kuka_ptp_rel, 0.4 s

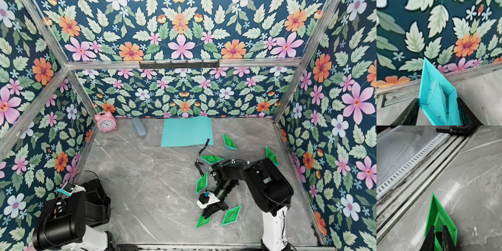R joints 30 115 60 -61 -53 -106, 147 -66 51, -63 57 -52, 75 62 -23, 9. L joints 18 89 7 57 -48 -24, 227 510 89, 35 90 -27, 94 -34 9, 49. Camera -85 -24 910, 65 4 -76, 2 -100 -3

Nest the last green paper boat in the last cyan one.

R: PTP_REL {A1 -0.76, A2 -7.33, A3 -1.09, A4 -3.79, A5 -0.83, A6 3.22}
R: GRIP(8.2)
L: PTP_REL {A1 -7.48, A2 -21.18, A3 -1.36, A4 -16.64, A5 6.80, A6 4.89}
L: GRIP(47.3)
